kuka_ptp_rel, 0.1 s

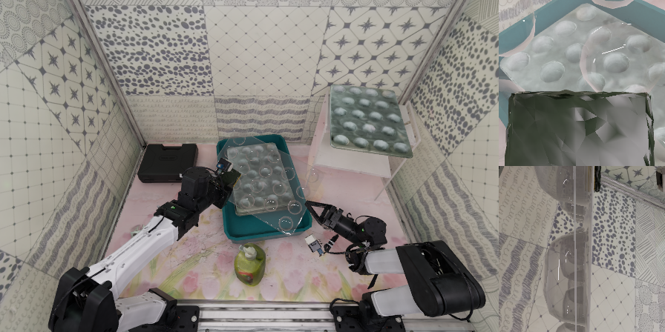R joints 9 83 10 84 -47 -106, 281 -136 207, 55 82 13, -40 13 91, 4. L joints -26 70 49 -7 0 12, 354 133 227, 79 -39 -47, -52 -84 -17, 51. Camera -119 55 884, 64 0 -77, 0 -100 0

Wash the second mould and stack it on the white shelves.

R: PTP_REL {A1 0.00, A2 0.00, A3 -0.02, A4 0.10, A5 0.03, A6 -0.05}
R: GRIP(0.0)
L: PTP_REL {A1 -1.48, A2 0.17, A3 -0.01, A4 0.13, A5 -1.72, A6 -0.91}
L: GRIP(46.6)
